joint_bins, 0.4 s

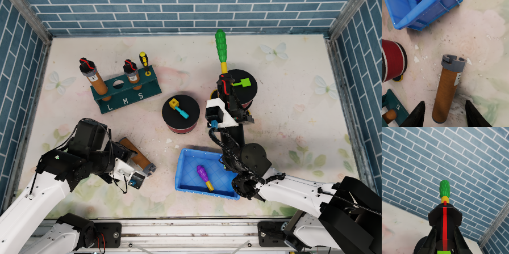R joints 49 85 30 74 42 -43, 335 -99 275, 97 8 23, -5 -87 49, 20. L joints -19 63 39 -43 20 100, 204 174 91, 23 -44 -87, -79 44 -43, 53. Camera 10 -12 845, 37 1 -93, 0 -100 -1

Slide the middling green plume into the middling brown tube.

128 128 128 128 128 128 22 128 120 113 141 121 153 139
